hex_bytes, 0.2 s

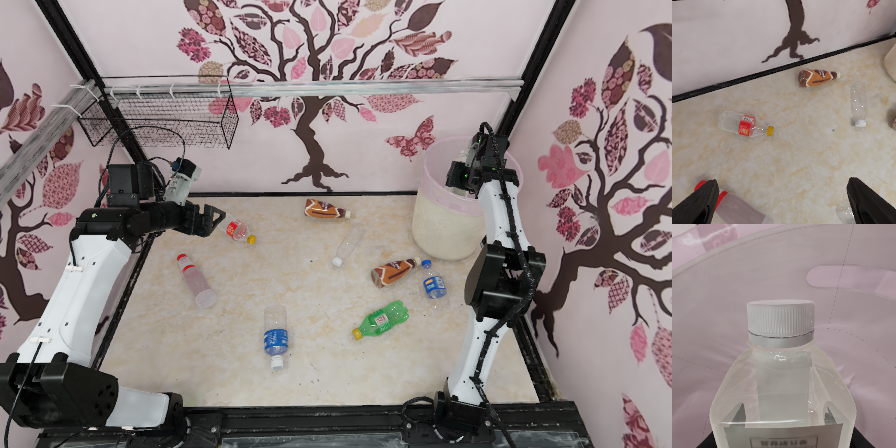R 349 640 698, 1 65 76, 97 16 -16, 54. L -310 566 506, 32 64 70, 92 -5 -38, 89. Camera 887, 0 77 63, 100 1 0

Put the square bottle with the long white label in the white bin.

7BF8068338017E88128C8800800800800800800009
